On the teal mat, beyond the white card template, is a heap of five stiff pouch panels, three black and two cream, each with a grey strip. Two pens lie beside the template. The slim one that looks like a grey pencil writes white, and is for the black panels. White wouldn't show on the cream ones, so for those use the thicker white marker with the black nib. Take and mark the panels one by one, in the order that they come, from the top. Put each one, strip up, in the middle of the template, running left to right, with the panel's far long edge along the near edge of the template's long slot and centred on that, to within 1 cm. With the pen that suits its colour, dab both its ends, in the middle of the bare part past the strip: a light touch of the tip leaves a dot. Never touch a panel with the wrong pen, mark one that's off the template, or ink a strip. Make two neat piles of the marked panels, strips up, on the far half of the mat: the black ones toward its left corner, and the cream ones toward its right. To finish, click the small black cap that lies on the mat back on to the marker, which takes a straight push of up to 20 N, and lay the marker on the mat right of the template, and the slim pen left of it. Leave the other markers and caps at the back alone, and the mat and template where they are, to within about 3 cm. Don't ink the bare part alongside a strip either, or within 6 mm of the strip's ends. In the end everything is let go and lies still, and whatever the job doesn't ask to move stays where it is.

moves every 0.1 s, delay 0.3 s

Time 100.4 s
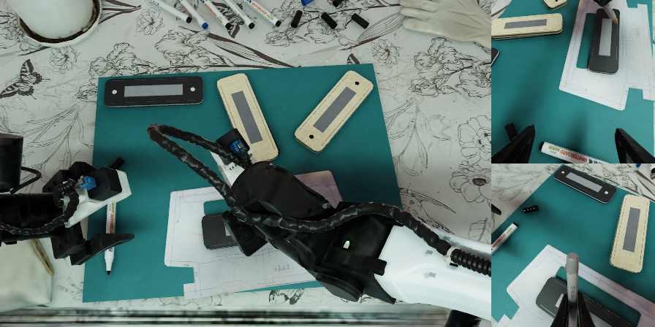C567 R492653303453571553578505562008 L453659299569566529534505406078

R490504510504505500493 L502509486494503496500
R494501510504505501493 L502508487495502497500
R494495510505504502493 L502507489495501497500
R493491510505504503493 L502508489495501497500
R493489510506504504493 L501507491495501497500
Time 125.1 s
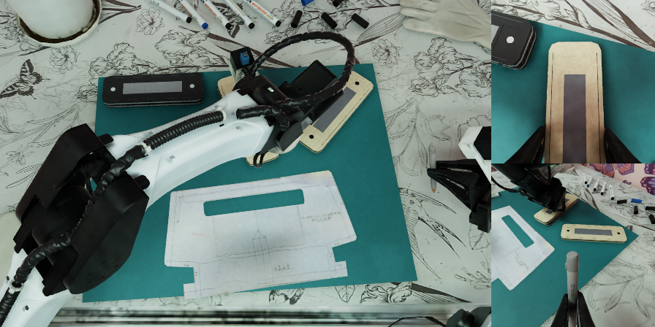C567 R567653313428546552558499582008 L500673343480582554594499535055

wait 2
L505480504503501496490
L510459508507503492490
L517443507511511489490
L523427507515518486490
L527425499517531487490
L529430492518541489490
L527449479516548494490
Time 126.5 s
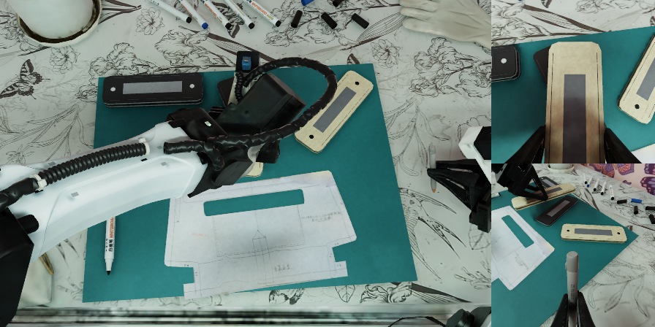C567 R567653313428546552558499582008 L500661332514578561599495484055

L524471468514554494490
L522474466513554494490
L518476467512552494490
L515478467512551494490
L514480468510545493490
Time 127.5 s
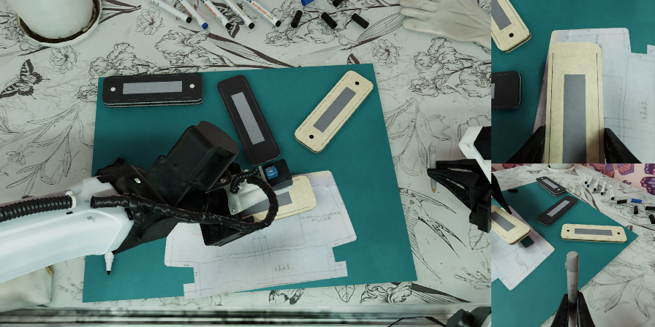C567 R567653313428546552558499582008 L502667302558579518526503403055

L506513496497504499490
L508504499499504498490
L509497500500503496490
L509497500500503497490
L508497500500503497490
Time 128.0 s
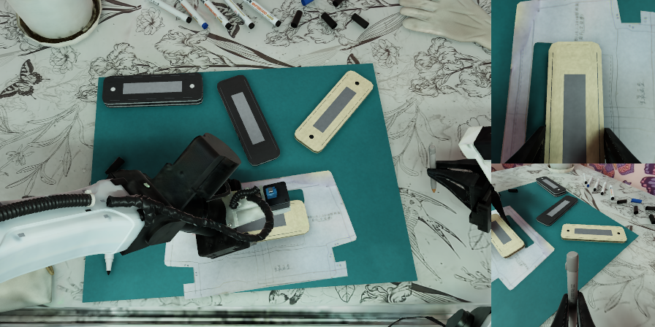C567 R567653313428546552558499582008 L501675298555583510519500402055

L508496501500503497490
L508496500500503497490
L508496500500503497490
L507496500500503497490
L506496500500502497490
L505496501
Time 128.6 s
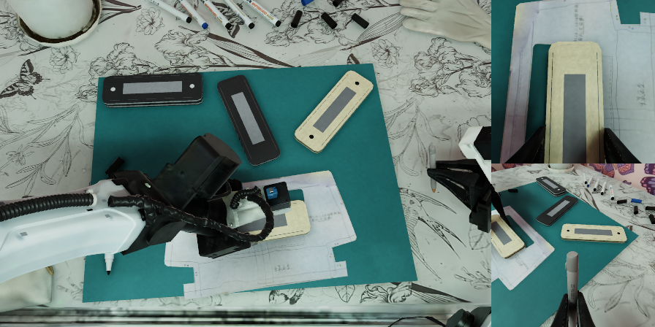C567 R567653313428546552558499582008 L501675298555583510518500402055

L504496501
L504496502
L503496502
L503496502
L502496502
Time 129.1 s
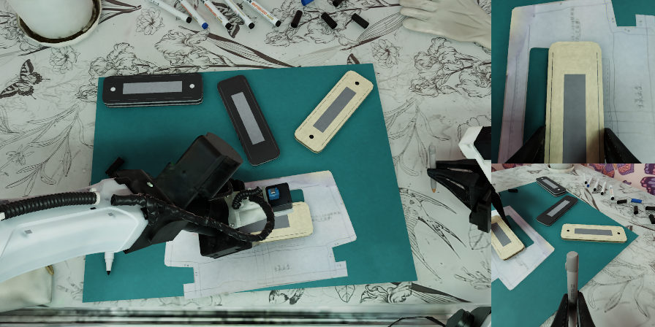C567 R567653313428546552558499582008 L502675298556582508516499401055

L502496502
L502497503
L502497503
L502497503
L501498502
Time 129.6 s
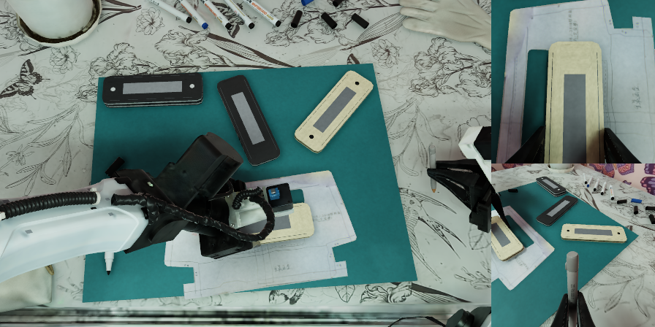C567 R567653313428546552558499582008 L502675298557582508515498401055

L501498502
L500498502
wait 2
L500499500501500500524
L500499500501500500524
L500499500500500501516
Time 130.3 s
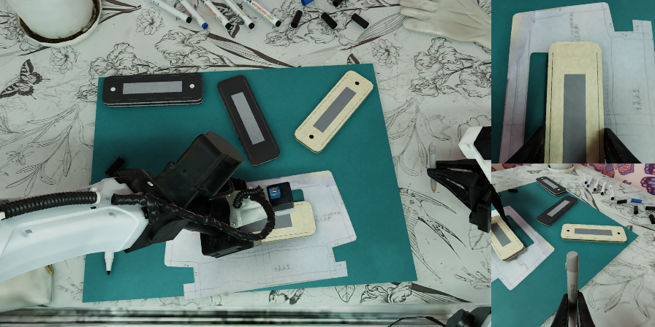C567 R567653313428546552558499582008 L503674298558581508515499401055

hold
hold
L497502499
L497502498
L497502499
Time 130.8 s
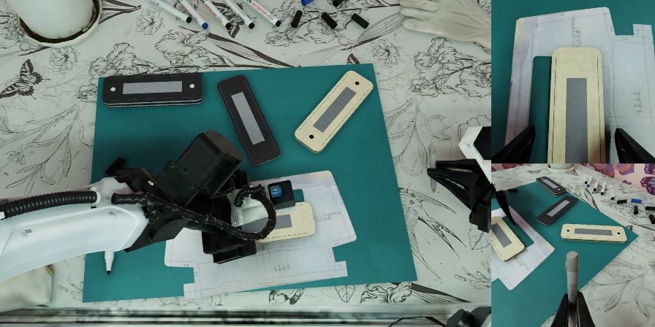C567 R567653313428546552558499582008 L504674299559581509515500401077

L499488502502498498500
L501474505504497495500
L493466505502490496500
L484465504498483498500
L466478500490472505500
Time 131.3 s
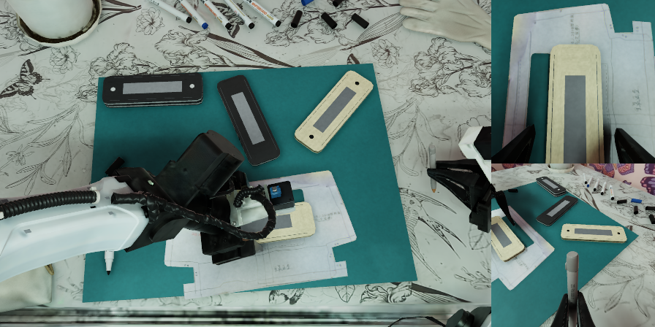C567 R567653313428546552558499582008 L503673298558581509516499401077

L450493495482464510500
L439506492477458514493
L434513493475455516493
L434515493475454516484
L435516492475454515488
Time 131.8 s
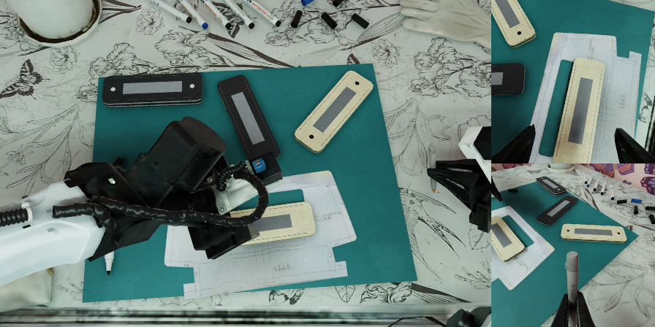C567 R567653313428546552558499582008 L497658299556580520539495408076

L436515492476455515484
L437513491476455515489
L439513492477456515486
L442510494479457514492
L444511497481461513491
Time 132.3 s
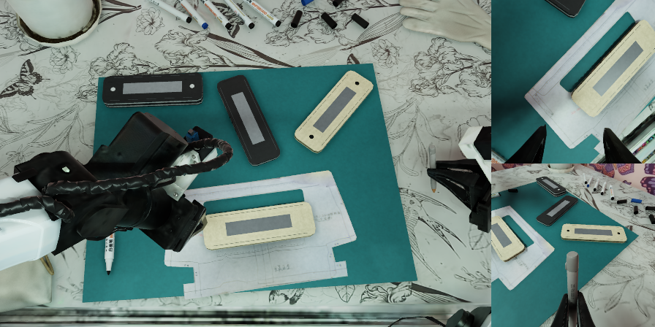C567 R567653313428546552558499582008 L476661297533593518581482445052

L444514498482464512494
L451521497484474511500
L460526495486482511500
L475524492489491509500
L484521491491496507500
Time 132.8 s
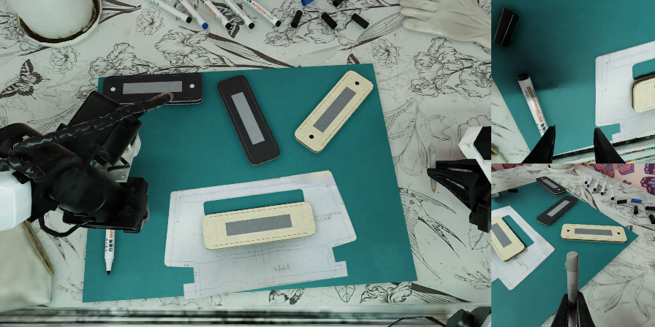C567 R567653313428546552558499582008 L456664297515599507599485495037

L489515490493498506500
L490512491494498505500
L490510492495498504500
L490509492495498504500
L490508492495498504500
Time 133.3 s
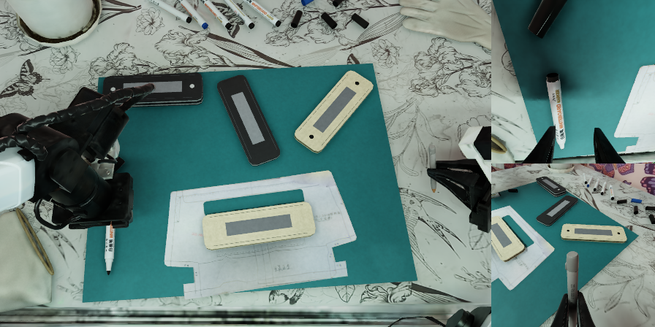C567 R567653313428546552558499582008 L450669297510599501599490506037

L491508492495498504500
L492507492496499504500
L493505493497499503500
L495503495
L497502497
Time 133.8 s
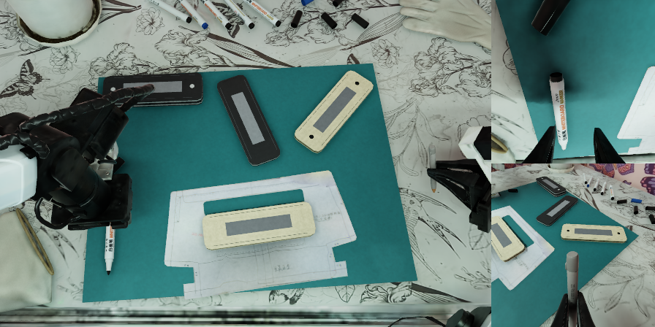C567 R567653313428546552558499582008 L449670297509600498599491507037

hold
hold
hold
L498506498498500501500
L497511496495501503500
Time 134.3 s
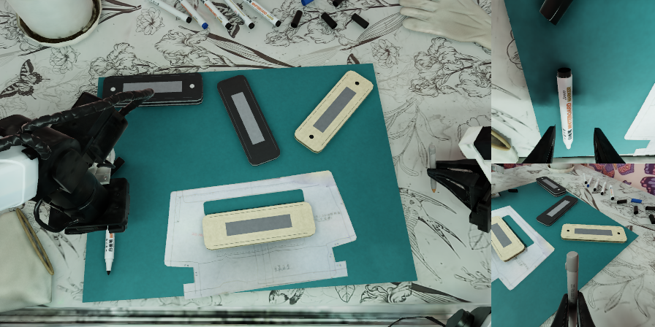C567 R567653313428546552558499582008 L448671295507600496599494508037

L496515494494501503500
L496516493493501503500
L497511495495501502500
L499508497497501501500
L500503499
hold
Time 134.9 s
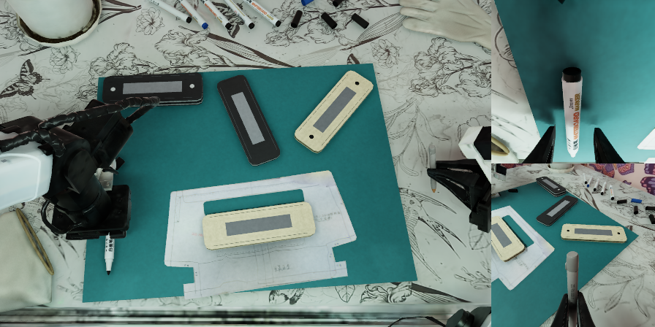C567 R567653313428546552558499582008 L446676293503599489600498509037

hold
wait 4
L501500501500500500463
L501500501500500500463
L501500501500500500486
L501500501500500500489
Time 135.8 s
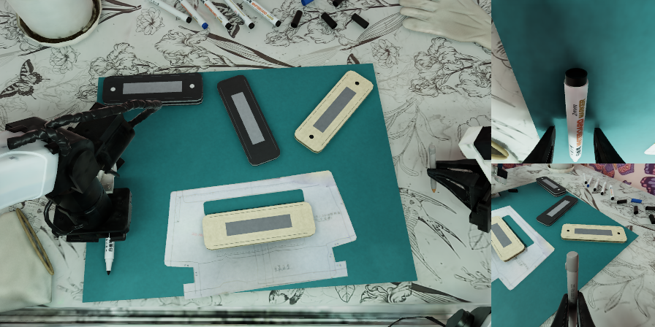C567 R567653313428546552558499582008 L446677292502599487600499508025

L501500501500500500489
L501499501501500500489
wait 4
L503490506505500498490
L504481510509499496490
L513467516516499494490
L521455520521499493490
L539451521525501493490
L554450523526503493490
